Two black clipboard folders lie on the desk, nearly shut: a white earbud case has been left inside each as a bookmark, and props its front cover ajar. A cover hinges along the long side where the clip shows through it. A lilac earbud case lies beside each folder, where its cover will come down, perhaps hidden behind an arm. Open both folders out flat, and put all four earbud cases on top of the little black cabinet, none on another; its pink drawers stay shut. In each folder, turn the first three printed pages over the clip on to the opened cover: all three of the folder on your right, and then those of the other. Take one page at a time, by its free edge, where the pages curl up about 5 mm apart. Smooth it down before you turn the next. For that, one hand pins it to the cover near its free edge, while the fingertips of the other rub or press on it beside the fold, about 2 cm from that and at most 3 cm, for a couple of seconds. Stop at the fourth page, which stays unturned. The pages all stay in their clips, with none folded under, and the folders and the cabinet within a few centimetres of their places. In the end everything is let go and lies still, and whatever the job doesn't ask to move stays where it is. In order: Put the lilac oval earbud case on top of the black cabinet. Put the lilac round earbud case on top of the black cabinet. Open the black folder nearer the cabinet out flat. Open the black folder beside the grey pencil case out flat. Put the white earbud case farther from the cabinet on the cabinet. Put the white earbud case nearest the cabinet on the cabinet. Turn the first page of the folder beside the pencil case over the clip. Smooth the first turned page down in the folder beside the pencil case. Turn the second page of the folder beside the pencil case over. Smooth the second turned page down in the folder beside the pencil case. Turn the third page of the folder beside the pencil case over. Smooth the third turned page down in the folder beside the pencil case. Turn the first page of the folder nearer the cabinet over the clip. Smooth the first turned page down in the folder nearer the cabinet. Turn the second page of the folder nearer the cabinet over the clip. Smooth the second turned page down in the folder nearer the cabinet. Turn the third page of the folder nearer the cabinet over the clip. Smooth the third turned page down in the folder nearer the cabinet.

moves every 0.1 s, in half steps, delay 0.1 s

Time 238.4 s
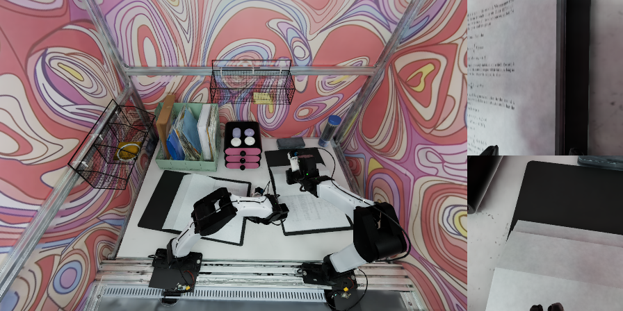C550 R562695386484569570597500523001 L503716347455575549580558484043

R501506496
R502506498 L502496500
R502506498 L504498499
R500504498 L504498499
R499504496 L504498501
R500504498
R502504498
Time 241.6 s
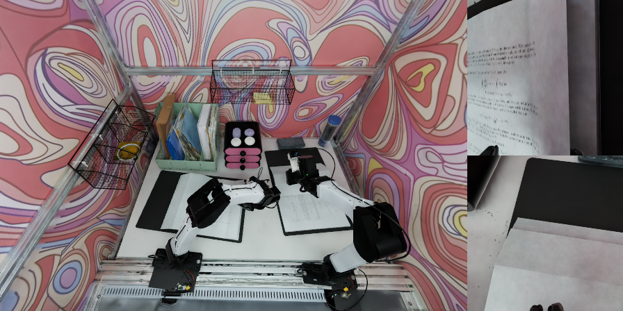C550 R562696386484570570597500523001 L497713359453575546579559483043

L506486513507502495500
L506486513507502495500
L506488511505502495500
L503492508
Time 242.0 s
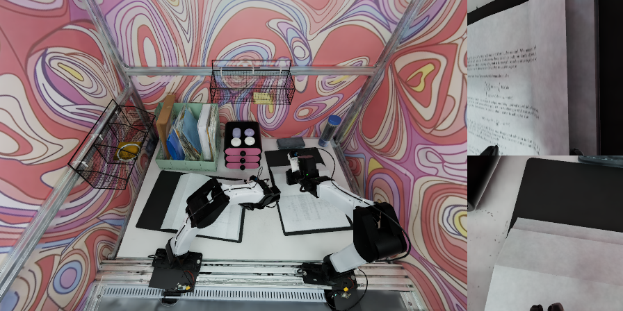C550 R562696386484570570597500523001 L497712360454575548579559483043

hold
hold
hold
hold
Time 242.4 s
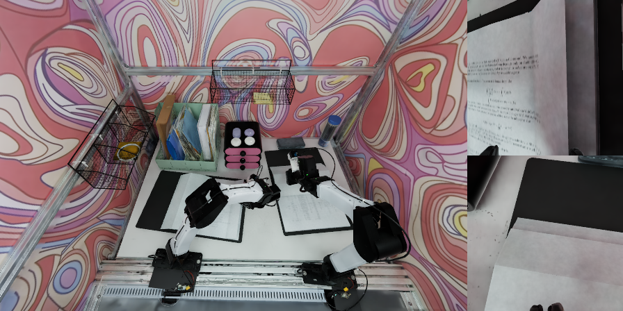C550 R562696386484570570597500523001 L498711361456575549580558484043

hold
L499502496
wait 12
L494502503500498500460
L491504508500496500460
L492504512500496500477
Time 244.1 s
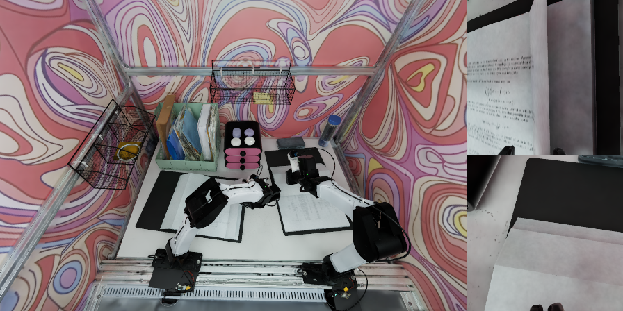C550 R562696386484570570597500523001 L498711361456575549580558485002

L490506514498496500500
L494504511496496503500
L497504507
L509498494497498505500
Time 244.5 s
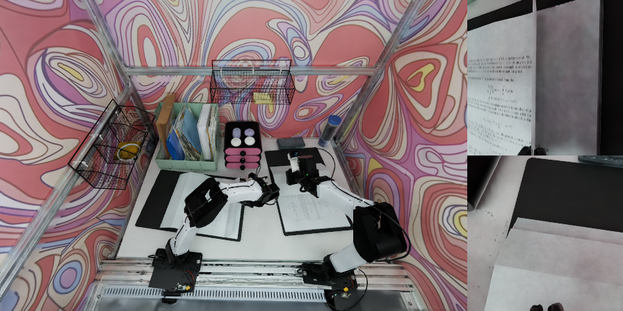C550 R562696386484570570597500523001 L496710363455574549581557488001

L520494484496500509500
L528490475496500511500
L530492466496500511500
L511478472494500503500
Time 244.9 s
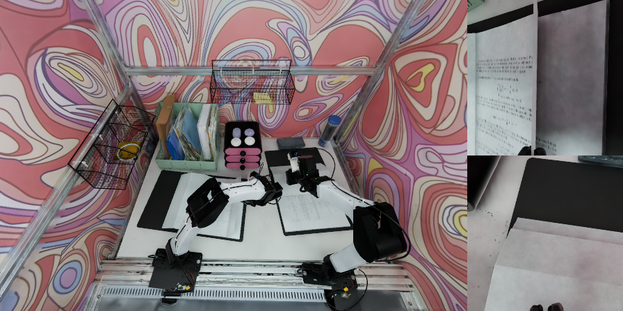C550 R562696386484570570597500523001 L499707361454574549580558488001

L491460481493498495500
R478502490500494502500 L468442493492498487500
R456504481500488502500 L455424496490498479500
R434504471502482502500 L441426500490500479500
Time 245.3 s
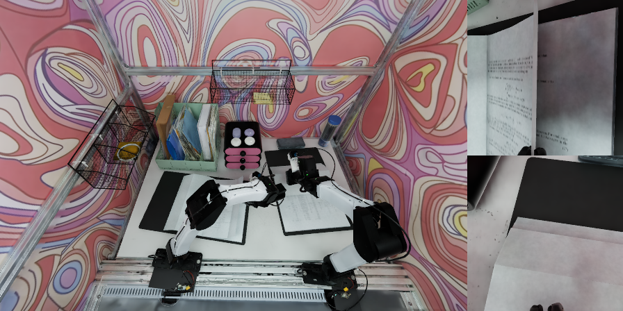C550 R561697385483570569597500524001 L498699359458576549583554488001

R417500466505478503500 L440442503491500481500
R417496466505478503500 L446458504491502483500
R419496468507478505500 L444472506491504481500
R419496470507478505500 L441478509490504475500
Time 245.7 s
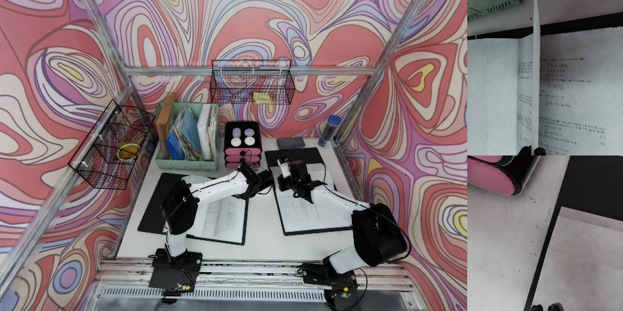C550 R549698379475570567593500536001 L489689360464580547588547488001

R421498467505478505500 L437480509489504473500
R419496468505478505500 L439486511490506467500
R417498468505478505500 L443496510490510465500
R417500468505478505500 L447502510489512463500
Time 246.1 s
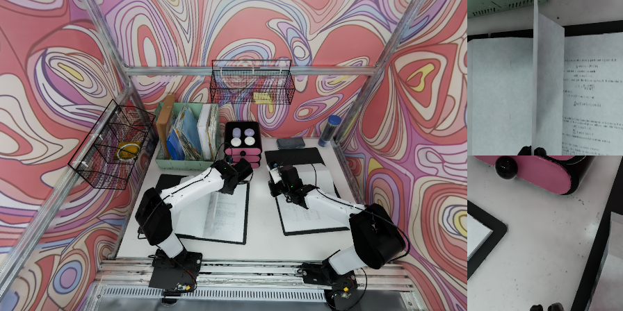C550 R534699372464569564587499549001 L473684362475586545594533491001

R417504466503476506500 L451508513489512461500
R417510466503476506500 L455514512489514461500
R417516466501476504500 L459520511489518461500
R414522465500476502500 L473522509490520465500
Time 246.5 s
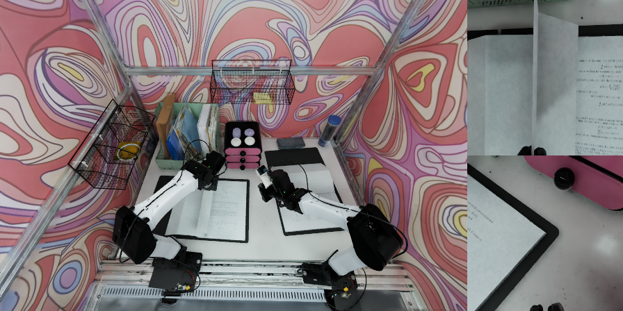C550 R521698366455566560580500560001 L459684364487590543598517494001

R414522465500476502500 L487522506490522469500
R413514469500476502500 L497522505491522473500
R412508471503476504500 L509518503492522479500
R406502474503476506500 L518514499493520485500
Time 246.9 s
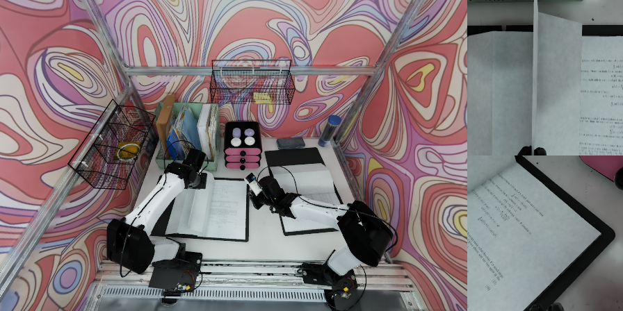C550 R510702359448567553571500570001 L452685365498591541600505493001

R406498474505474507500 L526512495494518489500
R408500474505474505500 L523512494494516491500
R417500476505476505500 L519512493493514493500
R423500479505480503500 L517512493495512493500
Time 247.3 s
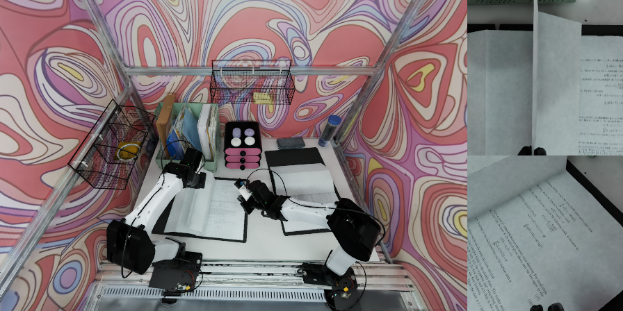C550 R497703354441566547562500578001 L454685366502591541599503489001

R434498483503482504500 L513512494495510495500
R447500489503486504500 L509510494495506497500
R456500492503488504500 L503506495
R462502493502490502500 L499504496
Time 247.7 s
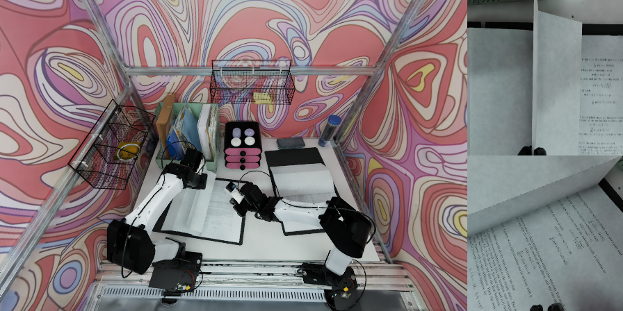C550 R491703351437565543557500582001 L456686365507591540599500484001

R462502493502490502500 L497504496
R462500493502490502500 L496504499
R464502494502490502500 L496504499
R466504494502490502500 L496504501
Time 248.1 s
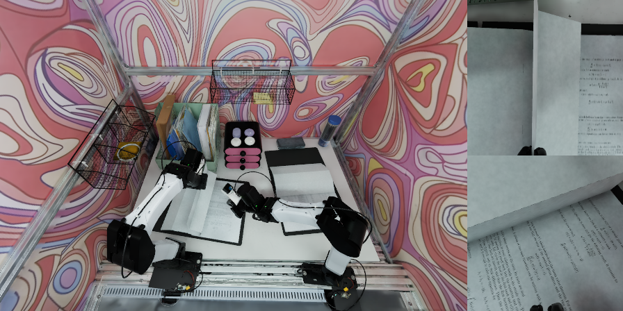C550 R487703350436564542554500584001 L456686365507591540599499484001

R466504494500492502500 L496504499
R471504495500492502500 L496502501
R475500498500494502500
R480502500
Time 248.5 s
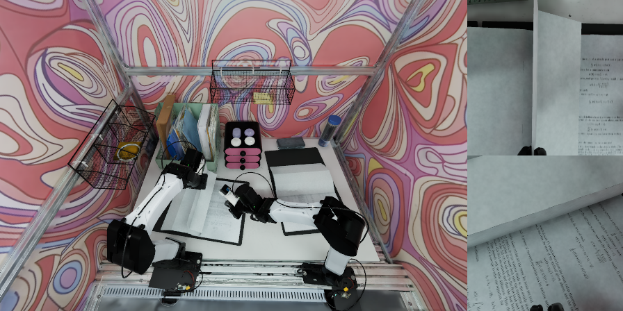C550 R485703349434564540552500585001 L456686365507591540599499484001

R482502499
R484502499
R484502499
R486502500
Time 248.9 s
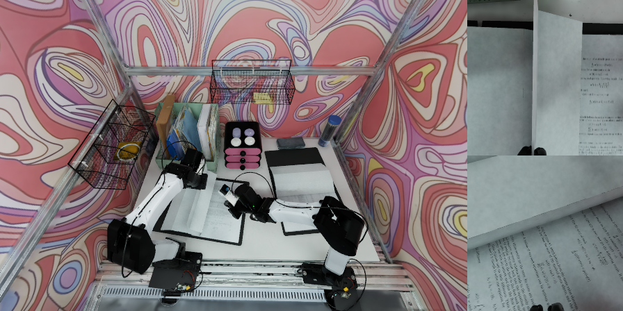C550 R484703349434564539551500586001 L456687365507592539599499484001

R490500500
R496500501
hold
hold
